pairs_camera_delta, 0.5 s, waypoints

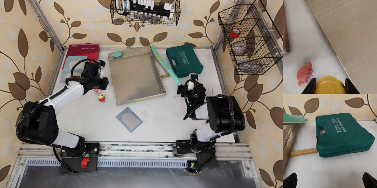R 269 -65 976, -5 -68 73, 100 -3 4, 93. L -214 -69 948, 18 -10 98, 96 22 -16, 38. Camera 919, -2 -50 -87

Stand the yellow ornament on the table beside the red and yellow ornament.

R: position x=+0 y=+0 z=+0 | L: position x=-75 y=+74 z=-15 rotation rx=-1.7 ry=-4.9 rz=-8.5 grip=-38
